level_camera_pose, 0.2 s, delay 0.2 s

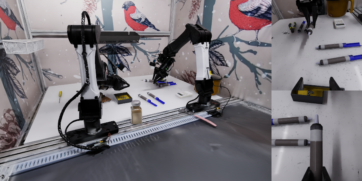R 133 303 964, -61 74 -28, -46 -3 89, 18. L -60 286 834, 81 33 49, 47 14 -87, 40. Camera 390, 0 37 93, 100 0 0
R533576491439574472454497589018 L485572458581533549547514413040

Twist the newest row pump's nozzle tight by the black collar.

R548579499447580473456501590000 L485570458582532549553493415040
